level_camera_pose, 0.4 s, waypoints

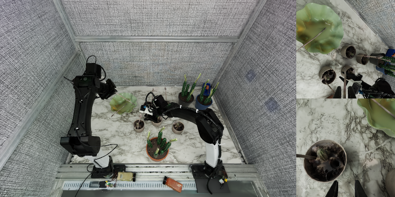R -13 779 466, -70 71 8, 9 -2 100, 24. L -196 540 501, 32 79 52, 73 -56 40, 10. Camera 876, 0 77 64, 100 -1 0
R497695367430571508509498600024 L451635375532579552573444540010

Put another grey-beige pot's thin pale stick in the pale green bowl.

R488694368431572497490494599024 L431631362534574558532433567004
